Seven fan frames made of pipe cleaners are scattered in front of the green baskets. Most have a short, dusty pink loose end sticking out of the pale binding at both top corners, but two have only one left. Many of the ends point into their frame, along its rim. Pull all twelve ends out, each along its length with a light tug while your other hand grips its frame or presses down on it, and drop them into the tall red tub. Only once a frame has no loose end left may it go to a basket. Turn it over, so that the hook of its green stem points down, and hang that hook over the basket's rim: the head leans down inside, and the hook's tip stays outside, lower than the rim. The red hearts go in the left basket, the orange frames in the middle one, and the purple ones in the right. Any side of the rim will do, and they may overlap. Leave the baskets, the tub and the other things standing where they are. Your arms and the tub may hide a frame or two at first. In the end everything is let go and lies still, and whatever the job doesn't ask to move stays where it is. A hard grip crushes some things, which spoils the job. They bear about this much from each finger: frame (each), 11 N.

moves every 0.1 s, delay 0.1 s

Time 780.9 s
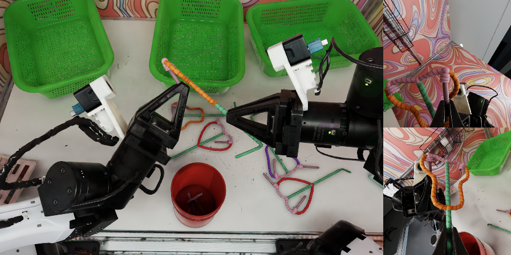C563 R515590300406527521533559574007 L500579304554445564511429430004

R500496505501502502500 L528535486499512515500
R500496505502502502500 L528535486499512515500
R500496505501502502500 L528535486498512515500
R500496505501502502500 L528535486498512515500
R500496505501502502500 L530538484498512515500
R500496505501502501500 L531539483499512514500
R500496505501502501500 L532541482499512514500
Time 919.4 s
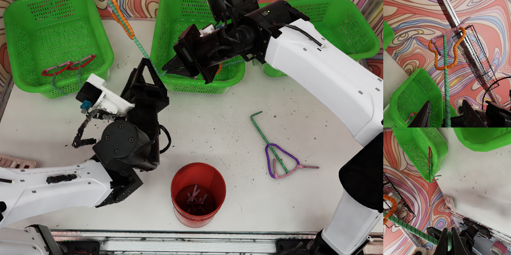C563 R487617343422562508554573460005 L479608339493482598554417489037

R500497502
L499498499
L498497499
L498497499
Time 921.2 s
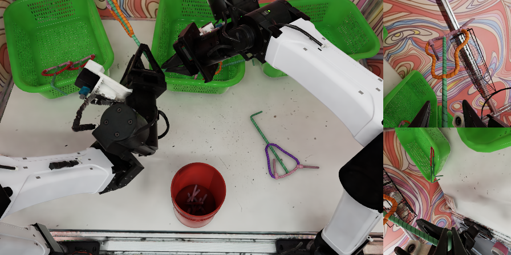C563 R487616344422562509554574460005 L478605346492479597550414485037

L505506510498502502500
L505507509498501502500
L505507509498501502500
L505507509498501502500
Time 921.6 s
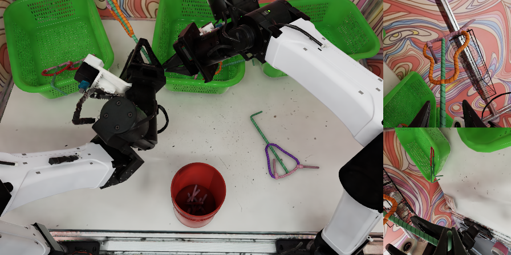C563 R487616344422562509554574460005 L478604348492479597549414485038

L505507507498501502500
L504508505498501502500
L505508504498501502500
L505508503498501502500
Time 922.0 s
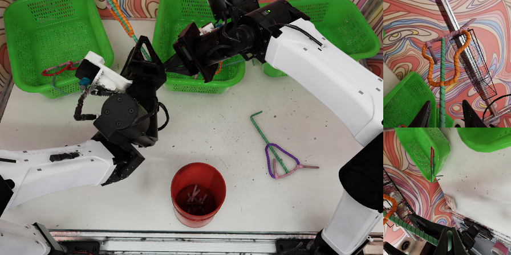C563 R487616344422562509554574460005 L478604350492479597549414485038

L504508503
L504508503
L504507503
L503504502
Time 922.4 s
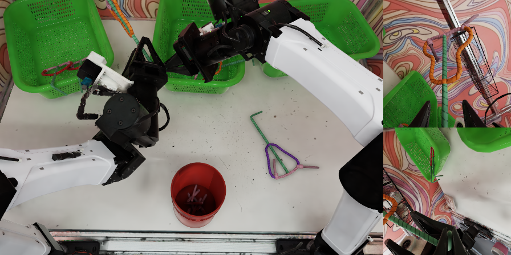C563 R487616344422562509554574460005 L479605350493480598550415486038

hold
hold
hold
hold
L499499499500500500470
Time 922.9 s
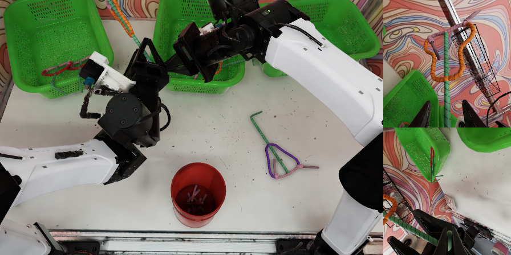C563 R487616344422562509554574460005 L479606350494480598551415486038

L499499500500500500470
L499499500500500500485
hold
hold
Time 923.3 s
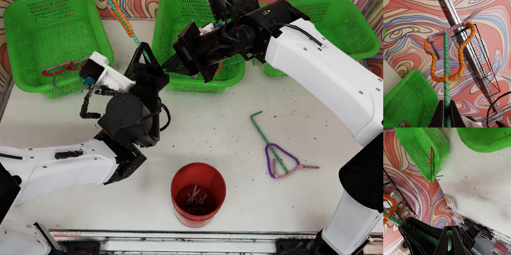C563 R487616344422562509554574460005 L480606351494481598551415486007

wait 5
R500500499500500500521
R500500499500500500521
R500500499500500500513
L500497498
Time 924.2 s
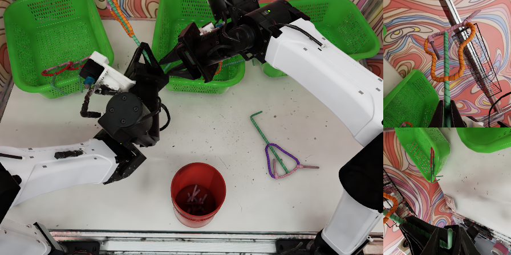C563 R487617344422562509554574460025 L479606351494481598551415487007

L500497498
L500498498
L500498499
hold
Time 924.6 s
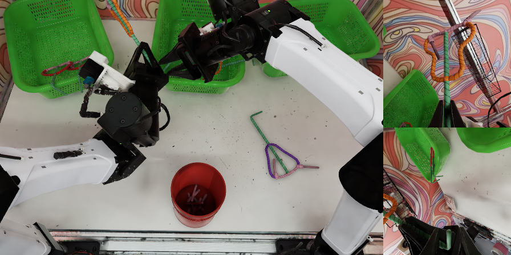C563 R487617344422562509554574460026 L479606351494481598551415487007

R504497499
R507494499
R514489498
R518484495
R520481496 L503498498501501499500
R519480496 L505497497501503498500
R520474497503496504500 L512493493501506497500
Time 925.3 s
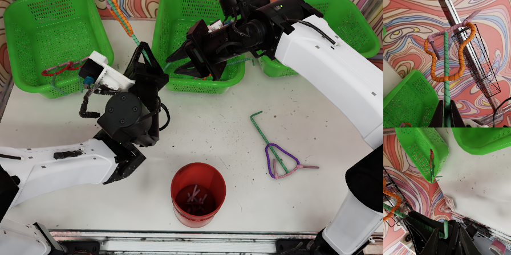C563 R492614344423563510554574460026 L479606351494481598551415486007

R524469499505494506500 L519489489501510495500
R524463504510491509500 L526487484500513493500
R520459508513489512500 L529487483499515493500
R518457508515487515500 L531486481499517492500
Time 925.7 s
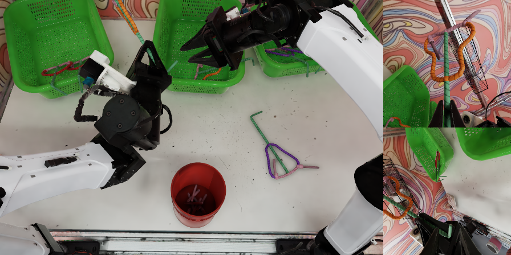C563 R499606347420558512551578465026 L483601346501478598544412480007

R517457506516486516500 L532484479499518492500
R516460504515487515500 L531488481498517493500
R512464501514488513500 L528492485497515494500
R507468499512490511500 L524498489497513496500
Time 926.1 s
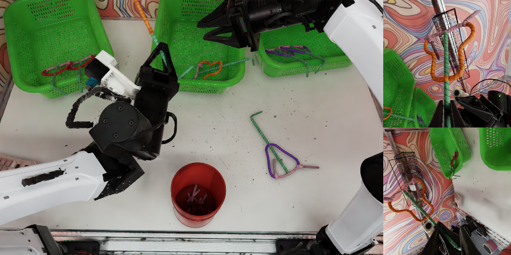C563 R507595351412546513543588481026 L491594339514477596532409473007

R505474498510491509500 L520502492497510498500
R498482499508493507500 L517502492497509499500
R493488499506494505500 L515500493497508498500
R489493501504496504500 L513498493498507498500
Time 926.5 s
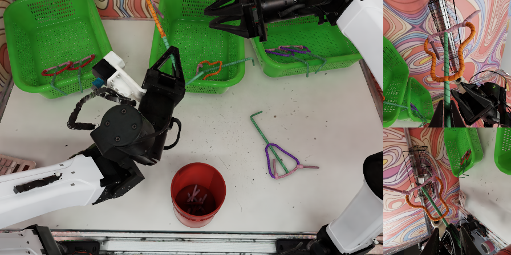C563 R508589351408539512538592492026 L496593336523478595527408472007

R489495502504496504500 L512498493498507498500
R487496503504497504500 L512498493498506498500
R486498502503497504500 L512498494498506498500
R487500502501497503500 L511498495499505499500
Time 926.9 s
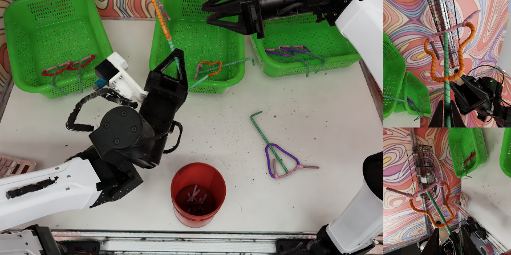C563 R507587352408536512536593497026 L498592333527478594524407472007

R491503502499498502500 L509499497499504499500
R493504502498498502500 L507500498499503500500
R494505502498498502500 L505500499
R495505502498498501500 L505500499
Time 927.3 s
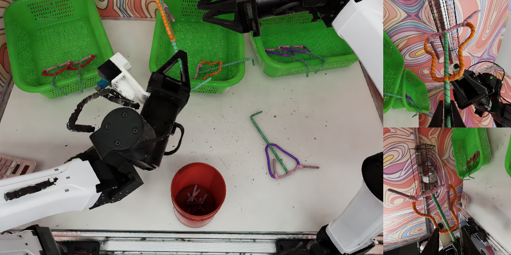C563 R505586352407535512535594499026 L499592332529479593522407471007

R495506501497498501500 L504499499
R495506501497498501500 L504500499
R495506501497498501500 L504500500
R496506502 L503499500
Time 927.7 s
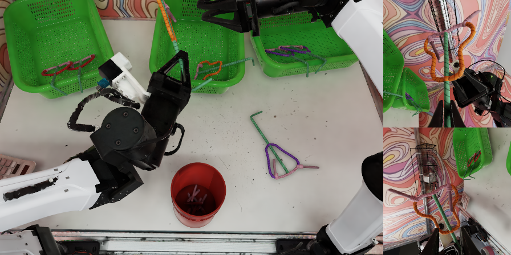C563 R505586352407534512534594499026 L500592332530479593522407472007

R498505502
R499502501
hold
R500498500
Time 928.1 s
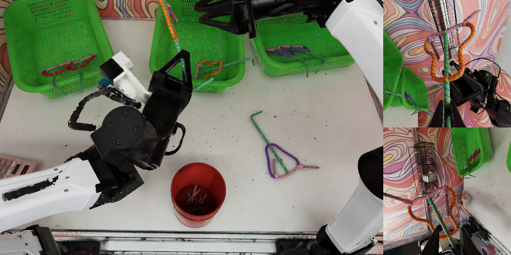C563 R504588352406534510534594497026 L500592332531479593522407472007

hold
hold
R494501499504500501500
R488504499507500503500
R484506499507500504500
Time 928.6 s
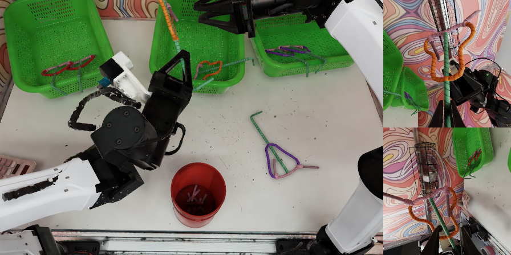C563 R503589352406533509533594498026 L500592332531479593522407472007

R485499499508501504500
R492486500510503504500
R495482501510503503500
R496484501507503502500
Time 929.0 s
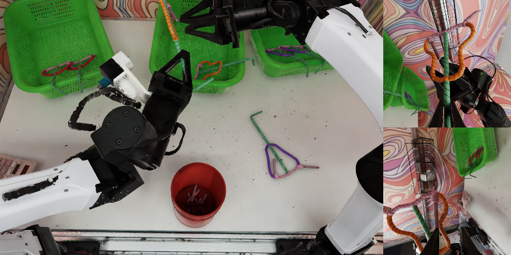C563 R497594352405531508531595501026 L500592332531479593522407472007

R496487501506503501500
R495490500504503500500
R495492501504503500500
R497493502503503500500
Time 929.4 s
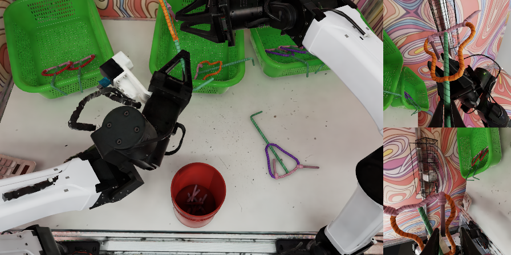C563 R495593352405529509530595503026 L500592332531479593522407472007

R497494503503503500500
R497495504503503500500
R498495503503503499500
R499496503503503499500
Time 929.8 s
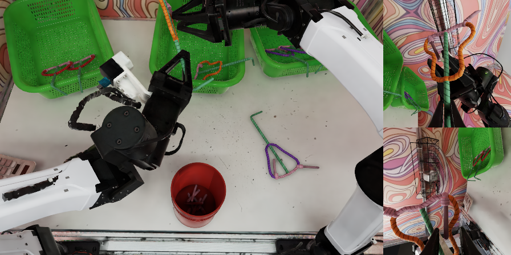C563 R493592352405529509529596504026 L500592332531479593522407472007

R500496504502503499500
R501496504502503500500
R501496504502503500500
R501496504502503500500
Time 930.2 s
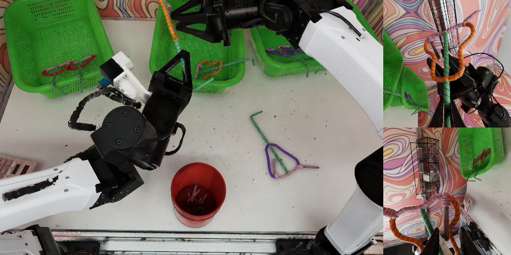C563 R493592352405529510529595504026 L500592332531479593522407472007

R501497503502502499500
R501497501
R501497500
R501497499
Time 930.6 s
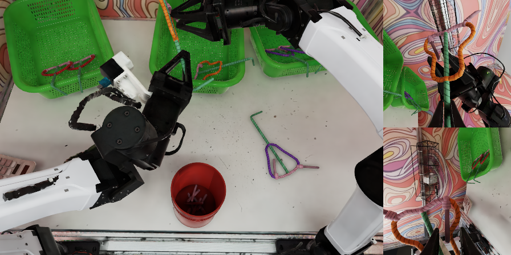C563 R493592353405529512530595505026 L500592332531479593522407472007

R500497499
R500497498
R500499498
R501501498
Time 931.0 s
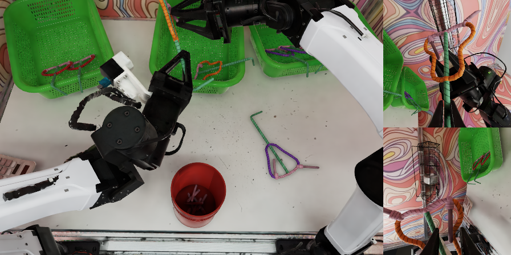C563 R493591353405529513530595505026 L500592332531479593522407472007

hold
hold
hold
hold
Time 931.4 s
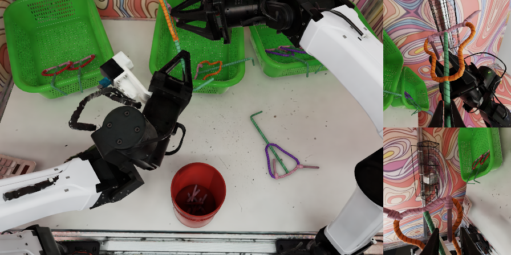C563 R493591353405530512530595505026 L500592332531479593522407472007

hold
R500500500500500501480
R500500500500500501480
R500500500500500501490
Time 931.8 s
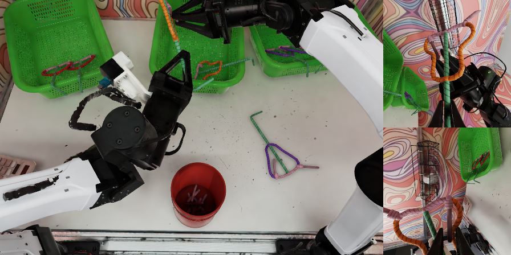C563 R493592353405530512530595506010 L500592332531479593522407472007

hold
hold
hold
R500499500500500500507
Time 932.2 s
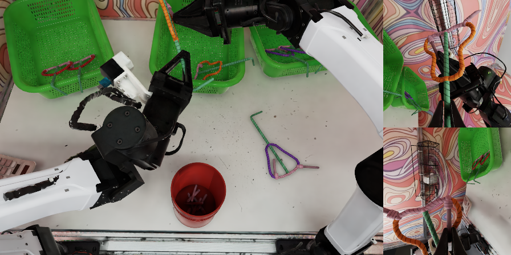C563 R493592353405529512530595506005 L500592332531479593522407472007

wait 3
R503499495
R505498491
R509494485
R511491481500500500500
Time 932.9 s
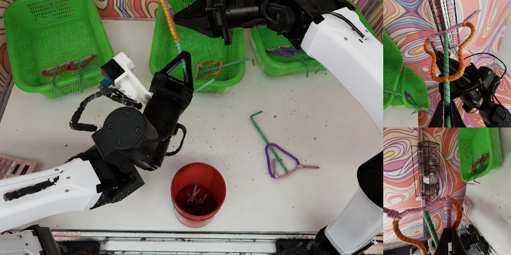C563 R494592352405529513530595506005 L501592331532479593521407472007

R511488478 L497500501
R510487476499499501500 L495502503
R508486474499497501500 L493503504499496500500
R504489476498496502500 L491504505498495500500
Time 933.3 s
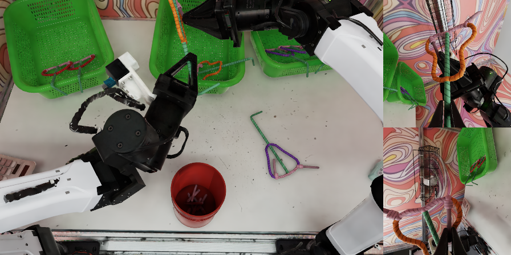C563 R498590351407530519532595507005 L503591330536477590520407469007

R503489475497494502500 L489505506498494500500
R502490474497494502500 L488506508497494500500
R502489473497493502500 L488507508497493501500
R503488472497493502500 L488507508497493501500
